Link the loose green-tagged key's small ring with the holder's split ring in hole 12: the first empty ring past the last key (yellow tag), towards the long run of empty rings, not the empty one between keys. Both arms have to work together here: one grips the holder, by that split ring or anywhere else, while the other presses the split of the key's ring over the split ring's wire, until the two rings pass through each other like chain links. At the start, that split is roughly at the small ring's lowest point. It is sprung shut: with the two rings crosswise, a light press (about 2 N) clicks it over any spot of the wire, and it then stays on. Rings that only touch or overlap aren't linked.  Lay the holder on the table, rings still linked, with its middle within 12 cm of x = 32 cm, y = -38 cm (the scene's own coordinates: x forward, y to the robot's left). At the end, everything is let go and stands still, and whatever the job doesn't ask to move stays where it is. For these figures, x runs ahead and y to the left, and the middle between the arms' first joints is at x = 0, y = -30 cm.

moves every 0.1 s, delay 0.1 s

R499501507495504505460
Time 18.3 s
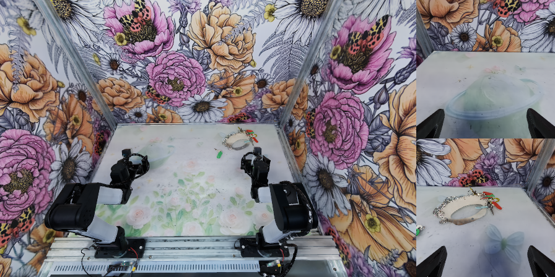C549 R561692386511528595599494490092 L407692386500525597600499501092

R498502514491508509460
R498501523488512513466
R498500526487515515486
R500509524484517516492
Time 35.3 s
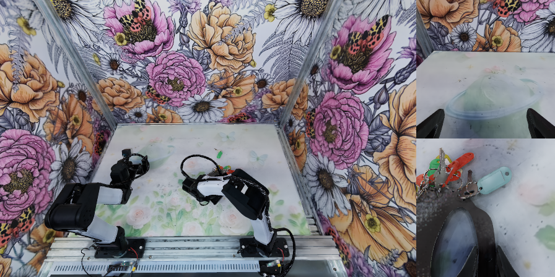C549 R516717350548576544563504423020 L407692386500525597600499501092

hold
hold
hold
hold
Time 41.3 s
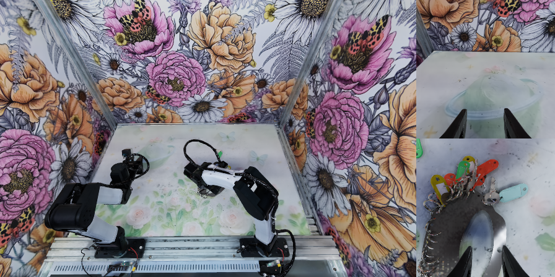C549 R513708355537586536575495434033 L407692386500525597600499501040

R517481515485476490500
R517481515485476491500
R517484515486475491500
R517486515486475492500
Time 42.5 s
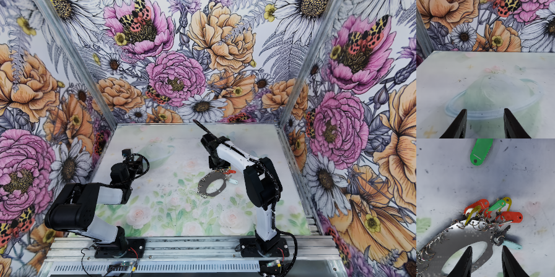C549 R518700373516596522599483501033 L407692386500525597600499501040

R515496515493472497500 L518499493497504500500
R514497515493472498500 L527497489497507500500
R514497515494472498500 L535496485496508500500
R513498516494473498500 L538500481494509501500
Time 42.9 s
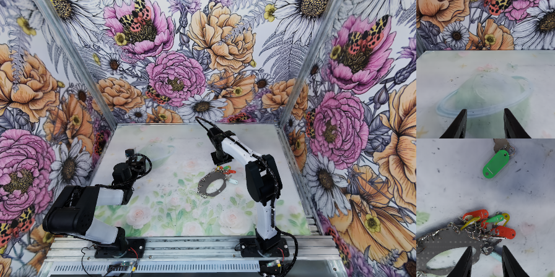C549 R520699380508598519595487528033 L412691385504526596600500496040

R512499509495480497500 L527506484493506501500
R512499507496481497500 L526508483492505501500
R512500506497480497500 L528510482492505501500
R512499506497483497500 L526507484493505501500
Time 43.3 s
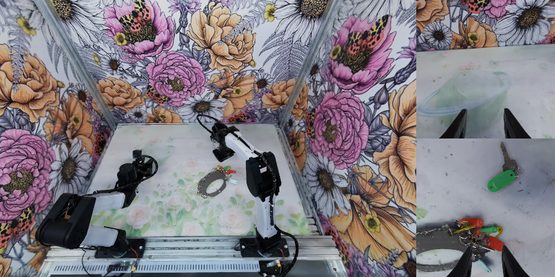C549 R521699386499599517585491552033 L424690380514530594599500485040

R513500508498483497500 L528505483494505501500
R512501508499482498500 L529505483494505501500
R512501506499483498500 L528504484494504501500
R512501508500483498500 L530502484495505501500
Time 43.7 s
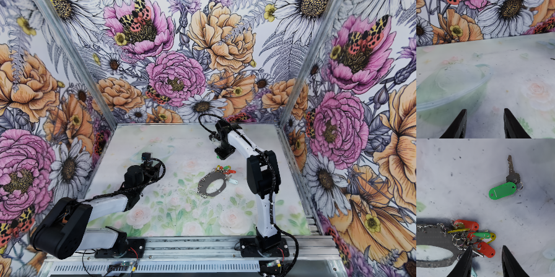C549 R522699389494598516575494566033 L436691375523536591597501475040

R511501511501482499500 L530500486495504501500
R510501511501483499500 L529497488496504501500
R510501512502483499500 L531495489497504501500
R509501512502482499500 L532496488497504501500
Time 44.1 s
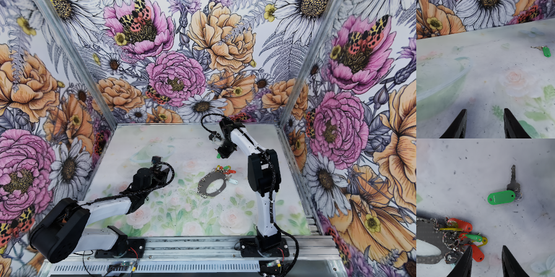C549 R523699393488598516562495578033 L447693369530542586594501467040

R508501511502483499500 L530496489497503501500
R508502511503483499500 L531498489496503501500
R509503510503482500500 L532501488496503502500
R509503508503484499500 L529505489495503503500
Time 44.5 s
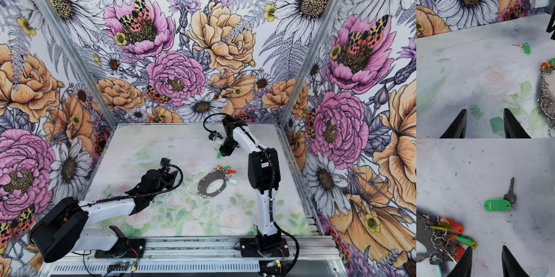C549 R523699396483597516549494587033 L457692365536543583592501460040

R508503510504483499500 L530506488495504503500
R507504510505482499500 L532506488495504503500
R506503509505484499500 L529505489496504503500
R507504509506483500500 L531505489496505503500
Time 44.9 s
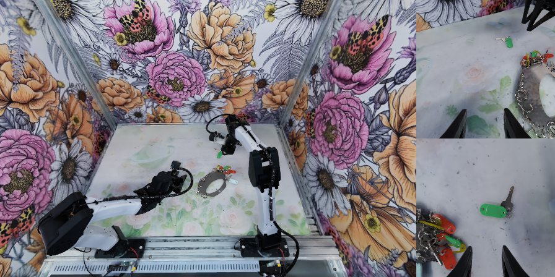C549 R524700399477596517531491595033 L470694360542548577587502451040

R508504510507482500500 L531506489496505504500
R507505508506485500500 L528505490496504503500
R507508508506484500500 L530507489496505504500
R506510508506482500500 L531509489496505504500
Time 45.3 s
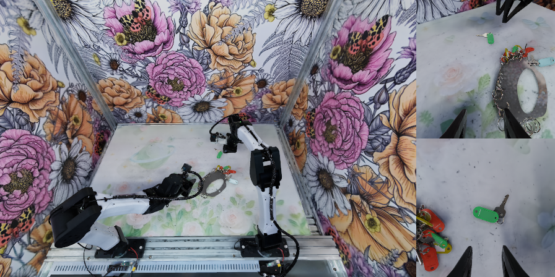C549 R524700403471594520517485597033 L480695356546552572583503444040

R507510505504485499500 L525508491496504504500
R507511505505484499500 L527509490496505504500
R506510506507482499500 L529509490496506505500
R505510506510480499500 L535512488496509505500
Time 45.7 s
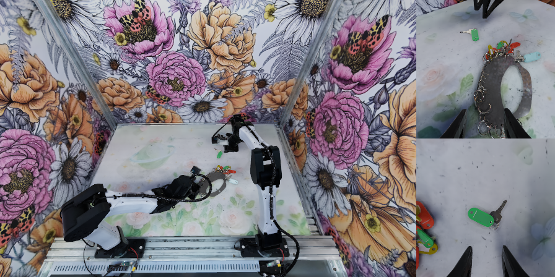C549 R525702405465591521501478598033 L489697353549556567579503439040

R505513505511479499500 L536515487495511506500
R505517503512479499500 L532517488495511506500
R505517502512479498500 L528517489495511507500
R505513502509485498500 L519513491497509506500
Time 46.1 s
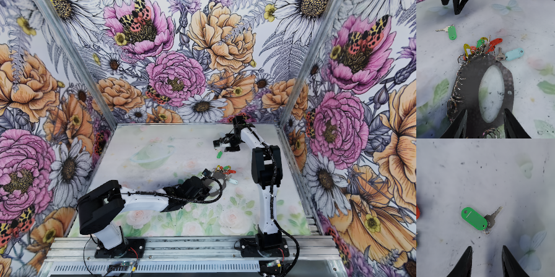C549 R524704408458587524479465591033 L501702349553561559572504431040

R504510503509486498500 L515513492497510506500
R504510502508487499500 L513513494498509506500
R505514500507488498500 L514514495498509506500
R506514498504492498500 L510511496498507505500
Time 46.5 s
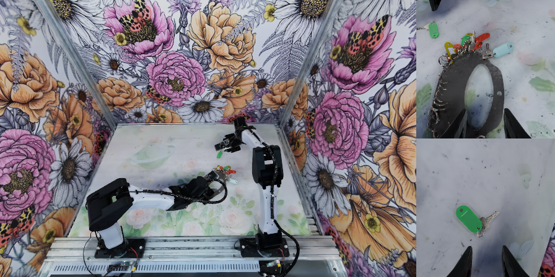C549 R523705410453584527465454581033 L506705348555565553566504425040

R506513498503494498500 L508509496498507504500
R506513497502494498500 L508508496499506504500
R507514497502494498500 L508508497499506504500
R507515497502494498500 L508509498499506504500
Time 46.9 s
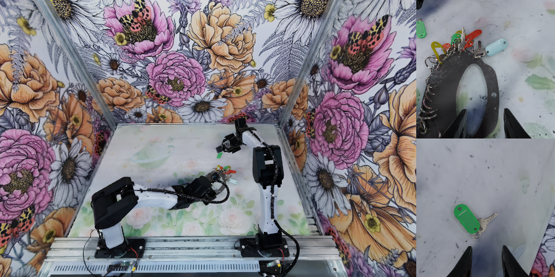C549 R523706411450581529458448574033 L508708347556567549562505422040

R507515497501494498500 L507510497498506504500
R507515496500496498500 L507508498498506504500
R507513496499498498500 L504506498499504503500
R507511495498500498500 L502504498499503503500
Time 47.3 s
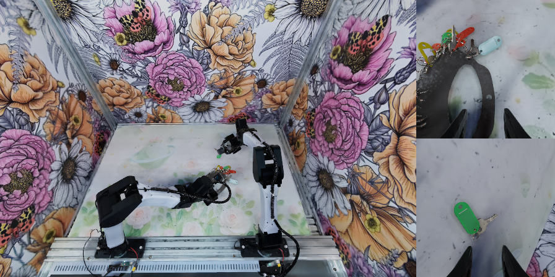C549 R523707412447580529453444568033 L510709347557568545558505419040

R507511495497501497500 L501504498500502502500
R508511494496502497500 L501504499
R508511494495502497500 L501503499
R507511494495503497500 L501503500
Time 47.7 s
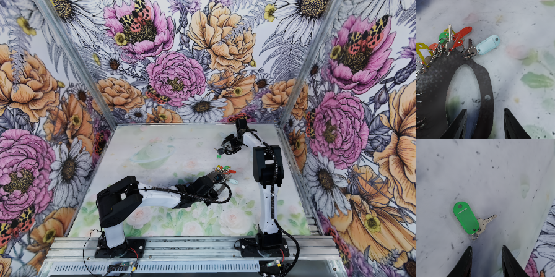C549 R523708412447579529452443566033 L511710346557569544557505418040

R506509495496502497500
R505507495497502498500
R503504497498502498500
R502502498
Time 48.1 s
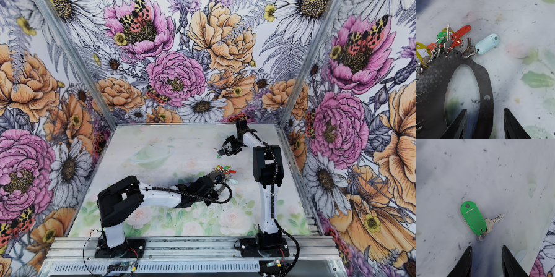C549 R524710411448581527451446568033 L511711346557570544556506417040

hold
R500498501
R500498501
R499497501
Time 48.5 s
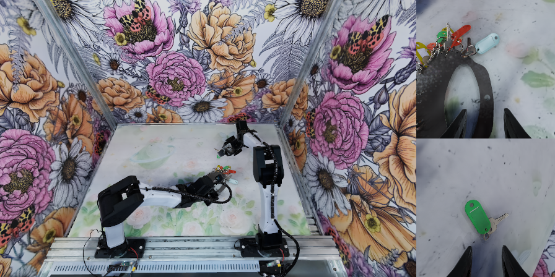C549 R525711410449582527451447570033 L511711346557570544556506417040

R499498501
R499497501
R499497501
R499498501
R499498501
R499498501
R499498501
R499498501
R499498501
R499498501
R500498501
R500503501501500501478 L502504502
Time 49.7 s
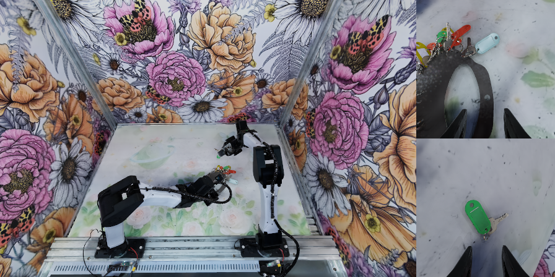C549 R525711410450582527452447570033 L511711346557570544556506417040

R501508502501501501478 L505509503
R500512503501501501488 L506512503
R499515502 L506511503
R498516503 L506507504
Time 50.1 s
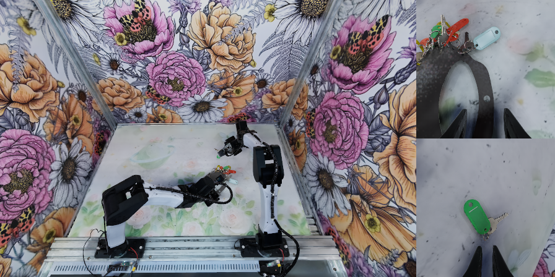C549 R525711411449582528452446570012 L511714346556571543556506417040

R497517502 L507503504501500497500
R498517500 L507500504501500497500
R498515501 L505501503
R497514501 L504504502
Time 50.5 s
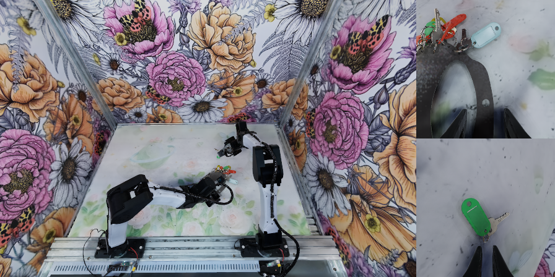C549 R525713412449581529453445569012 L513717347556571543556506417040

R496514501 L503506501
R497513502 L501508500
R497510502 L499509499
R497508502 L498508499
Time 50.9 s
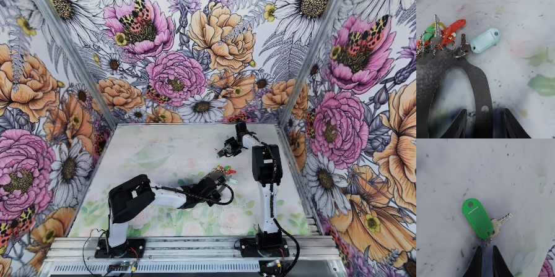C549 R525715412449581529454446570012 L514717348557569544556506417040

R497507502 L496508498
R497506502 L496508498
R497506502 L496508497
R498505502 L496509497
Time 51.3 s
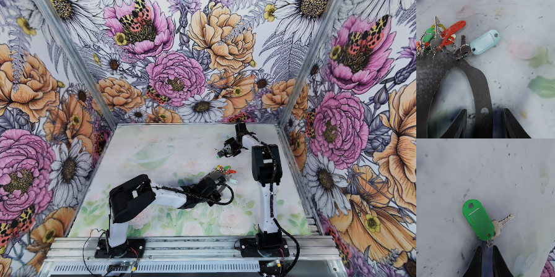C549 R524716412449581529454446570012 L515717348558569544556506417040

R499503502 L496508497
L495508498
L495508497
L495508497
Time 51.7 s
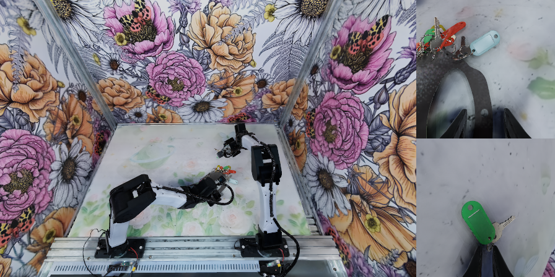C549 R524717413449581529454446570012 L515717348558568544556506417040

L495508497
L495508497
L495507497
L495508497499500503500
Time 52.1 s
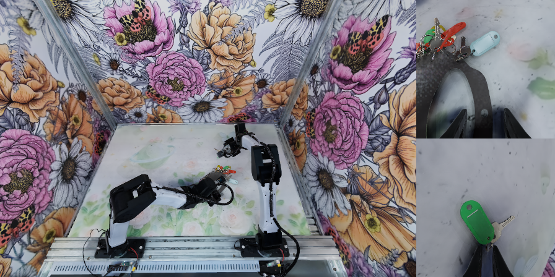C549 R524717413449581529454446570012 L515717348559568544556505417040

R499500499 L495508498499500503500
R497500500499499499500 L495507497499500503500
R497500500 L495508498498499503500
R497500499 L495507498498499503500
R499500496 L495507498499500503500
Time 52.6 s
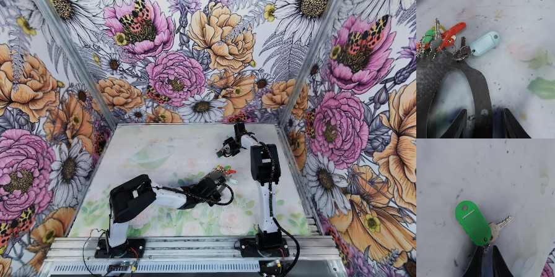C549 R523717414449581529453445569012 L515717348559568544556505417040

R501500495 L495507498499500503500
R501500495 L495507498499500503500
R501500495 L495507498499499503500
R501500495 L495507498499499503500
R501500496 L495507498499499503500
R500500496 L494507499499499503500
R500500497 L494507499499499503500
R500500498 L494507499499499503500
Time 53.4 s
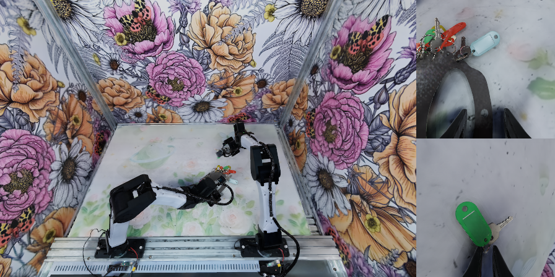C549 R523717414449581529453446569012 L515717348559568544556505417040

R500500498 L494507499499500503500
R500500498 L494507499499500503500
R500500498 L495507498499500503500
R500500498 L495507497499500503500
R500500498 L495507498499500503500
R500500498 L495507498499500503500
R500500498 L495507498499500503500
R500500498 L495507498499500503500
L495507498499500503500
L495507498499500503500
L495507498499500503500
L495507498499500503500
L495507498499500503500
L495507498499500503500
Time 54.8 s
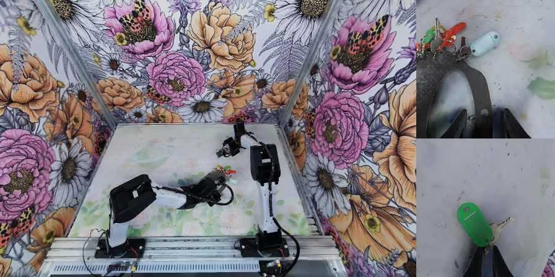C549 R523717414449581529453446570012 L515717348559568544556505417040

L495507498499500503500
R500500500501500501488 L495507498499500503460
R501500500501500501488 L495507498499500503460
L494507499499499503482
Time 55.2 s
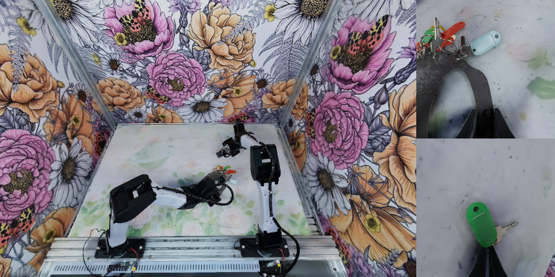C549 R523717412449582527452447570003 L515717348559568544556505417019

R501500503 L495507499499499503482
R501500503 L495506499499499503482
R501500502 L495506499499499503490
R501500502 L495506499499499503490
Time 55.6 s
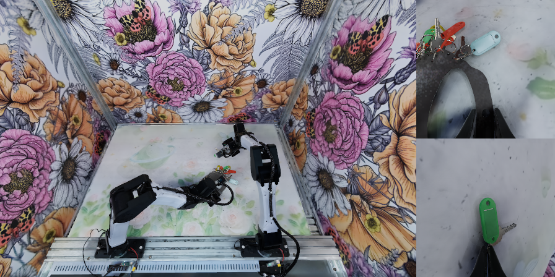C549 R523717412449582528452447570002 L515717348559568544556505417019

L495506499499499503490
L495506499499499503490
L495506499499499503490
L495506499499499503490
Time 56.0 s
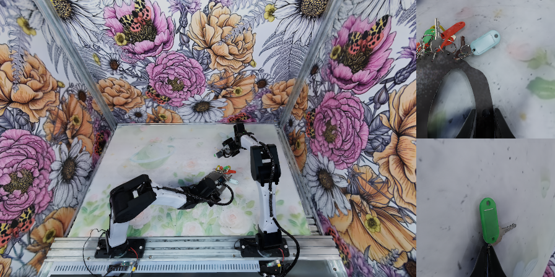C549 R522717413449581528452446570002 L515717348559568544556505417019

L495506499499499503490
L495506499499499503490
L495506499499499503490
R499488500499501500498 L495505500499499503490
R498477500 L496503500499499503490
R495468497496504501498 L497503500499499503490
R493459497494508503498 L498501500
R489454496492512504498 L499499500
R485451495490516505498 L499498501
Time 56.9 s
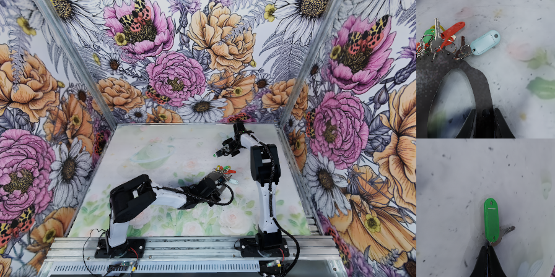C549 R522715410449583523455452575002 L515717348559568544556505417019

R482453493488518506498 L497497499499501502490
R481457491486520506498 L494497497500503502490
R480463489485522506498 L488497492499507502490
R480466488484522506498 L482496486499511502490
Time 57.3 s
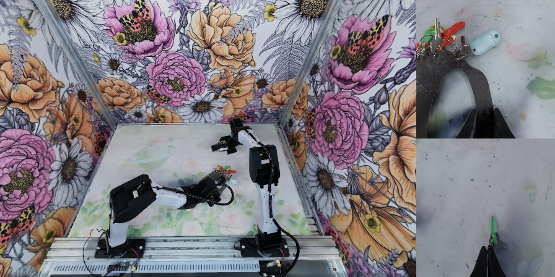C549 R517707406449584518469462587002 L515717348559568544556505417019

R479469487485523505498 L474497481499515502490
R478470488485523505498 L470497478500519502490
R477472488485524504498 L469497477500521501490
R476474487485524504498 L470497476500522501490
